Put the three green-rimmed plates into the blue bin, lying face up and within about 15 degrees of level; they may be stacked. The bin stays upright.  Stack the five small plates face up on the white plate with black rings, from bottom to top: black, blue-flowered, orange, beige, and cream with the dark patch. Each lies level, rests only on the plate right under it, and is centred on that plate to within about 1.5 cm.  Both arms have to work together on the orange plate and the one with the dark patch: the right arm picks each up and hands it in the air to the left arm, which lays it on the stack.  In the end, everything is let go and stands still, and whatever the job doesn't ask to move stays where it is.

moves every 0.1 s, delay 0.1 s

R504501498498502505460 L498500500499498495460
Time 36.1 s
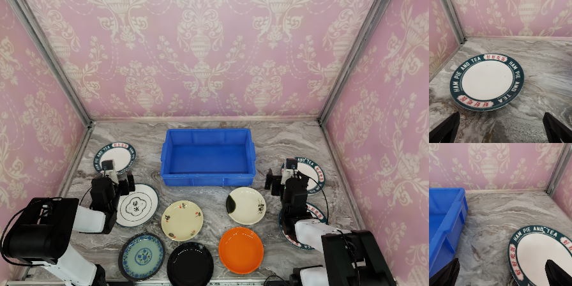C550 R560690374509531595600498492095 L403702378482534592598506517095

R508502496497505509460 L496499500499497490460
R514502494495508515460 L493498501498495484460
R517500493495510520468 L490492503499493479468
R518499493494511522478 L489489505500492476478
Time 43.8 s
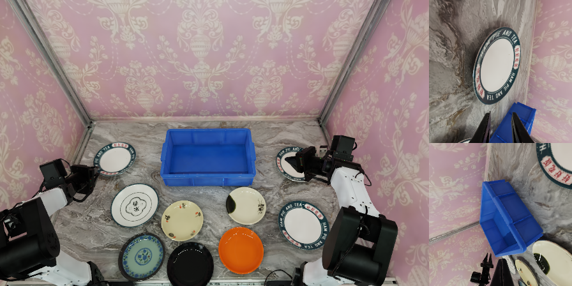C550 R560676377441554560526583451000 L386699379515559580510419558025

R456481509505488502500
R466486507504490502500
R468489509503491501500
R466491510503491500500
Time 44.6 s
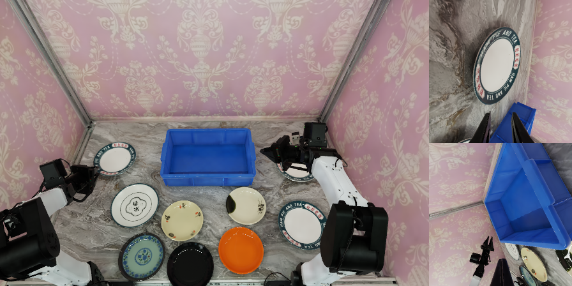C550 R537669381428550548533586460000 L386699379515559580510419558025

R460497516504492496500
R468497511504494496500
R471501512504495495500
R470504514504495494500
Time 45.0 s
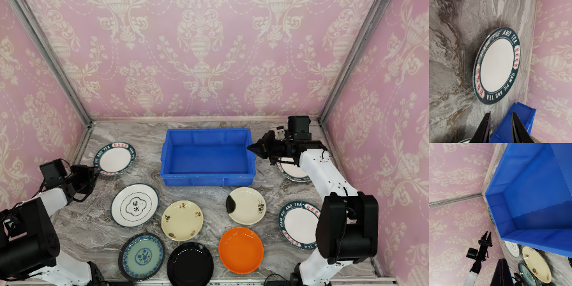C550 R525669385425551542539585465000 L386699379515559580510419558025

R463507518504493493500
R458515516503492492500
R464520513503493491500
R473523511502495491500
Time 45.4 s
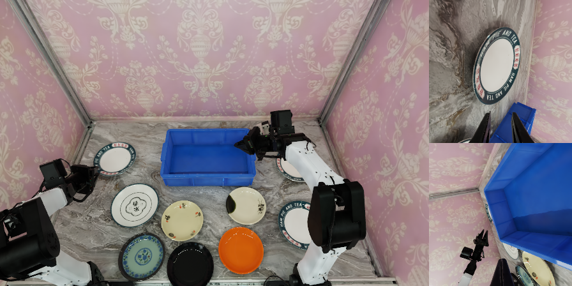C550 R512673389424555535546583469000 L386699379515559580510419558025

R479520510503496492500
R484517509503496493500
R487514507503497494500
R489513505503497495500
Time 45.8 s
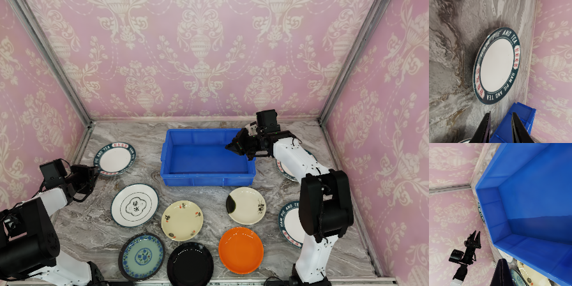C550 R507678391426559532551581470000 L386699379515559580510419558025

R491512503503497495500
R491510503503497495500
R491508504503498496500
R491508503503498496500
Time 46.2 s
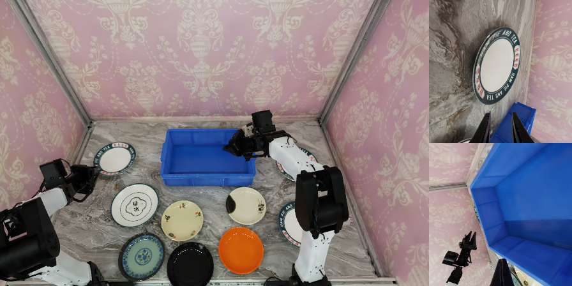C550 R505681392427560531553580471000 L386699379515559580510419558025

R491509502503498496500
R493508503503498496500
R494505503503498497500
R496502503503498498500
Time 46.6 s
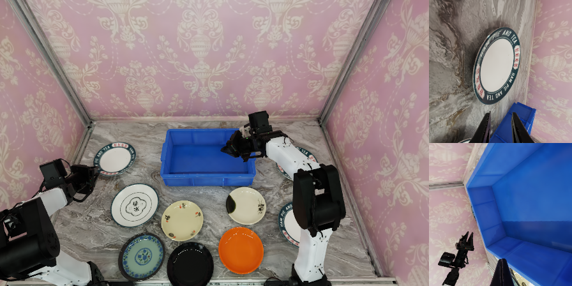C550 R504683392427562530555579472000 L386699379515559580510419558025

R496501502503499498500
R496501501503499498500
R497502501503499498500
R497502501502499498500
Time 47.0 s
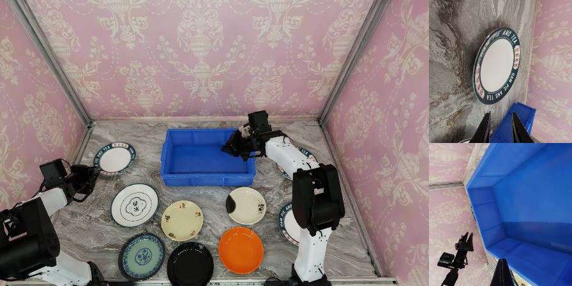C550 R504683393428562530556578473000 L386699379515559580510419558025

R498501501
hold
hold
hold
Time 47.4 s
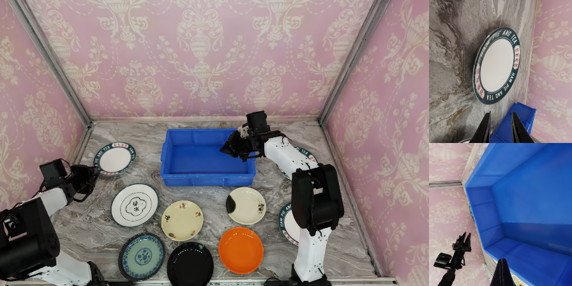C550 R503684393428563530557578474000 L386699379515559580510419558025

hold
R514498498500505500524
R529498495499509500524
R528499494499509500516
